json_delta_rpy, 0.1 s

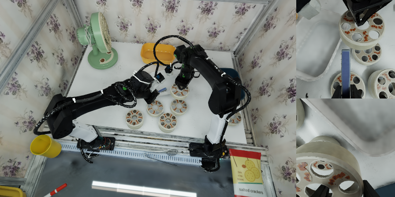R 320 -152 142, -2 -3 -100, 87 -49 0, 42. L 242 -9 176, 44 -59 -68, -80 -60 1, 10. Camera -196 8 894, 49 3 -87, 7 -100 0

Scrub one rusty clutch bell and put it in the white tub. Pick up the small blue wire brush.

{"right": {"grip": 0.00}, "left": {"position": {"x": 0.0, "y": 0.3, "z": -0.7}, "grip": 0.00}}
